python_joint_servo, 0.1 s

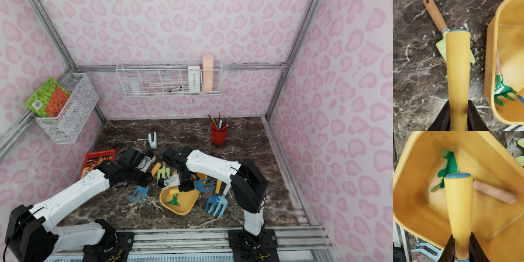R joints 55 104 84 -69 -4 -44, 188 -21 101, -5 6 -100, 99 14 -4, 19. L joints -33 68 50 -47 4 -8, 226 148 123, 32 -29 -90, -44 -89 13, 18. Camera -152 -79 873, 66 0 -75, -2 -100 -2
right.servo_j([0.956, 1.821, 1.464, -1.196, -0.074, -0.764])
right.gripper.move(0.019)
left.servo_j([-0.569, 1.195, 0.875, -0.818, 0.068, -0.147])
left.gripper.move(0.018)

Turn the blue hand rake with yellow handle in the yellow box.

right.servo_j([0.965, 1.780, 1.435, -1.181, -0.084, -1.467])
right.gripper.move(0.000)
left.gripper.move(0.000)
